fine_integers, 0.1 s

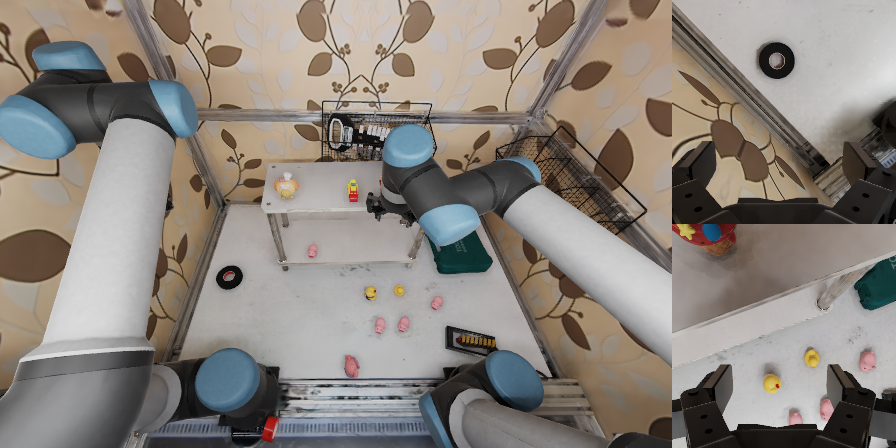R 329 -69 361, 29 -12 -95, -31 -95 3, 64. L 322 483 439, -1 0 -100, -68 -73 1, 85. Camera -132 81 880, 65 -1 -76, 0 -100 1
32934,-6888,36050,29916,-4693,4800,6421,32172,48254,43875,29156,-11517,-168,8496

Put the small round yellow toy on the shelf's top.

29836,-8326,29692,29111,-6698,5710,6432,32170,48251,43873,29162,-11519,-173,8494
